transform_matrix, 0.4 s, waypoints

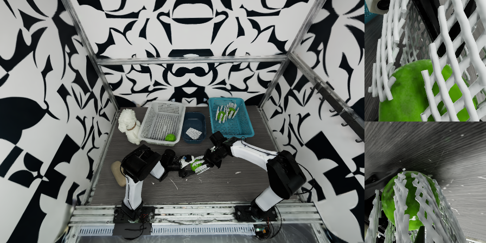R 229 -58 75, -10 54 -83, -50 -75 -43, 6. L 241 -5 25, 12 -93 -34, -99 -13 1, 66. Camera -127 63 907, 63 0 -78, -1 -100 0
right matrix: 0.857 -0.505 -0.103 0.229 -0.376 -0.750 0.545 -0.058 -0.352 -0.428 -0.832 0.075; gripper: 0.006
left matrix: 0.050 -0.992 0.116 0.241 -0.341 -0.126 -0.932 -0.005 0.939 0.007 -0.344 0.025; gripper: 0.066

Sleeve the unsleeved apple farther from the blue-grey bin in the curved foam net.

right matrix: 0.830 -0.550 -0.089 0.230 -0.421 -0.723 0.548 -0.057 -0.366 -0.417 -0.832 0.080
left gripper: 0.060
